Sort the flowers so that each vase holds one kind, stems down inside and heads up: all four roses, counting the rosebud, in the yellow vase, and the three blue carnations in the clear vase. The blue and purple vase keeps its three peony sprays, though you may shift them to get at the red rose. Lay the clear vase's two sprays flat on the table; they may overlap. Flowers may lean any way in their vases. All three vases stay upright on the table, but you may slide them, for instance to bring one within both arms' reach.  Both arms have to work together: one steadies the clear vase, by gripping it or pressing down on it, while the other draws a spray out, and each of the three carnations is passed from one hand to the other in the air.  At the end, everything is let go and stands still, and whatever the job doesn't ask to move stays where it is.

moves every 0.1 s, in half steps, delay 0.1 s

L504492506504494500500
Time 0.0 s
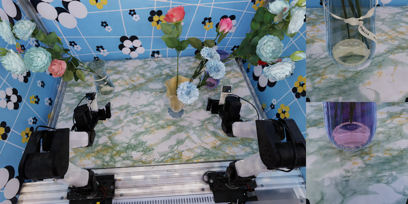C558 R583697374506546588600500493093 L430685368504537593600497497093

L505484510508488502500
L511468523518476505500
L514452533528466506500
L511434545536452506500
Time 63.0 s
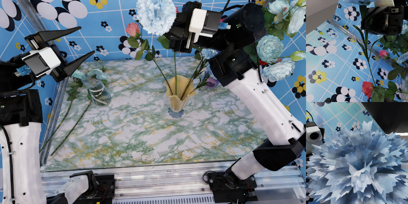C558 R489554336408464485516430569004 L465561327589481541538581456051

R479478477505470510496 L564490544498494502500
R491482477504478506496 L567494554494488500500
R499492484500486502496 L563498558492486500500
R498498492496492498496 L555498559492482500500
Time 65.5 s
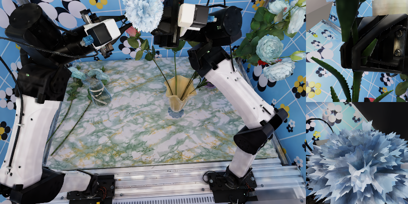C558 R484551333414460469508428569004 L489557340588482544538582457009

L502502500500502500495
L504504498
L504504498
L502504498
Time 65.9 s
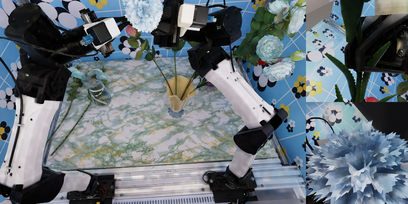C558 R483551333414460469509428569004 L489557340588482544538582457004

L502504498
hold
hold
hold
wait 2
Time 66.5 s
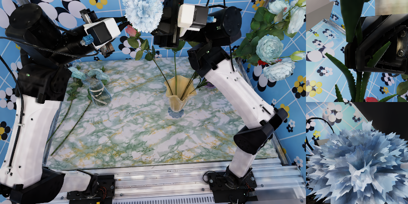C558 R484551334414460469509428569004 L489557340588482544538582457004

hold
R502498500500500500524
R502496498500500500524
R502498498500500500518
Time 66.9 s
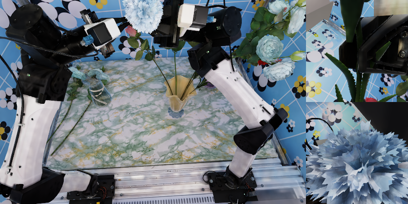C558 R483551334414460469509428569018 L489557340589482543538582456004

L496496502
L496496504
L496496504
R516506503 L496496504
R530512508 L496496504
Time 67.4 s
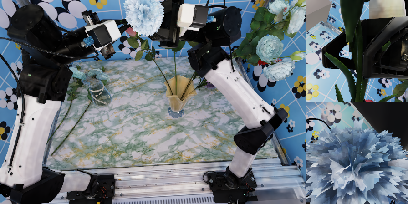C558 R483551334414460470509428569028 L490558339589483541537582455004

R555524515 L496496504
R579530519 L496496504
R605542514502500498500 L487504513498488498497
R622550503502504496500 L477512525496482496497
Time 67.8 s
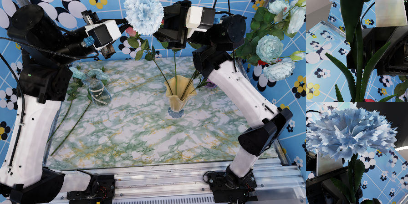C558 R491556340413459473510431572028 L490558340589482543537582456004

R621560485494512496500 L457530546493466490497
R614564468490518497500 L440542563493454484497
R599574458482522501500 L421550580493440478497
R586582463478524505500 L411548589495430474497
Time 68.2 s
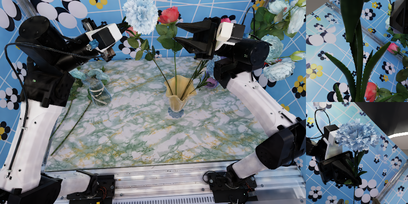C558 R510568341410459487517437576028 L485565347580484557546578458004

R579598480469530510500 L402548595498426472497
R576610496463532516500 L398548594498424470497
R576620504457534522500 L401546585500428470497
R576622506454536527500 L406542573502434470497
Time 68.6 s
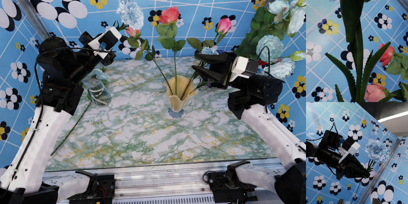C558 R523587335410456508530452583028 L474579363554484583565571472004

R580624511452536531500 L421528552505446474497
R581622513452538533500 L434518538509456476497
R587616525452538535500 L452506525509468480497
R590614533450538537500 L467502520509478484497
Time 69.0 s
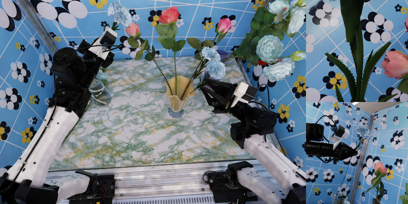C558 R535611336421452538551482584028 L463588372528482594576565489004

R591600547452536535500 L481496513507488488497
R589588551456534534500 L490496507506494492497
R575560546466528530500 L498498506504498494497
R562544538475522525500 L502500506504500494497
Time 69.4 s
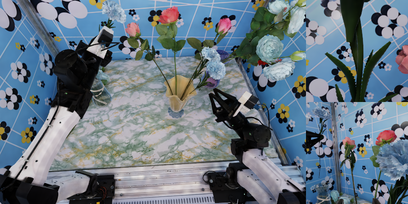C558 R549629342439456566568513572028 L460587373520480596578562497004

R543526526483514517500 L502502504
R531516516491508512500 L502504506
R516504505498504508500 L502504504
R506498498 L504502504
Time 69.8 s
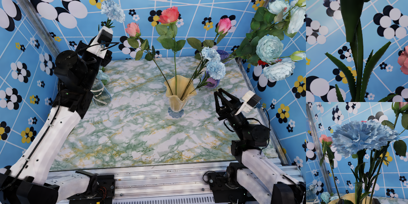C558 R556636348449460576572528563028 L460587374519478596579561498004

R502494494 L504498500
R500494494
R500494494
R498494492506498498500
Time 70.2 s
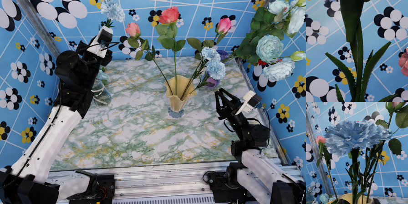C558 R557636348451460577573530562028 L460587374519477595580560499004

R500494494
R498498496
R496500498
R496500498
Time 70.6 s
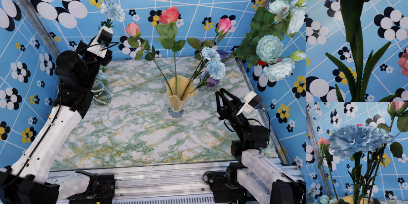C558 R557635348451458576573529562028 L460587374519477595580560499004

hold
hold
hold
hold
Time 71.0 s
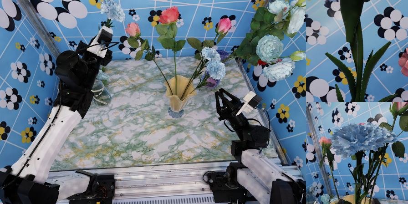C558 R556635347450458576572528563028 L460587374519477595580560499004

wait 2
R493492518 L492520508498496498497
R484484535 L483538515496492496497
R473470557 L473562524494488492497
R466458570 L464570528497482488497
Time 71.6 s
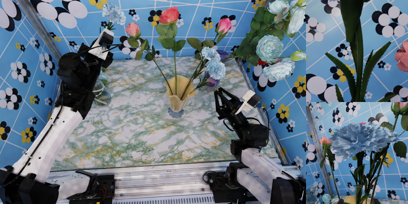C558 R554634349449458575571529564028 L460592375518479596580560497004

R470458564504506500500 L454572531499478486497
R479462555504508500500 L450570531499476484497
R488470541504508500500 L448562531501476484497
R490478533502508498500 L448558529503474482497
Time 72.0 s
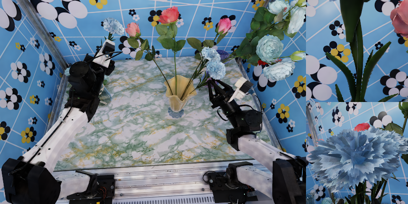C558 R549630358448459575570530565028 L455608381509486599582557500004

R495486522502508498500 L448558527503474482497
R497490516502506498500 L446560525501474482497
R499492512 L444560525501474484497
R499492512 L444560525499474484497
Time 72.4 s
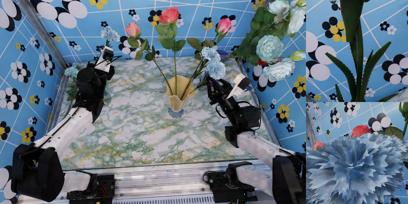C558 R548629360449459575571530564028 L449621386497490600585552507004

R499490510 L449560523499474484497
R499490510 L451558521499476486497
R498492508 L455548517501478488497
R498496504 L459538516503480488497
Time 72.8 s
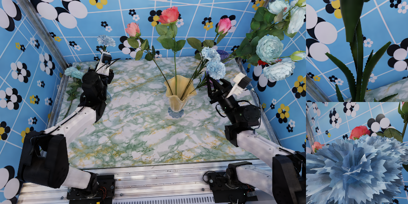C558 R548628361450458576572529563028 L443634390486496599587548514004

L467522510505484490497
L474514507504486492497
L480502503504490494497
L484496501506492496497
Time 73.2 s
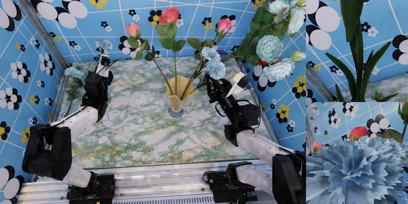C558 R548628362450458576572529563028 L439639392480498598587546519004

L486496501504494496497
L488496501504496498497
L488498501
L490498501
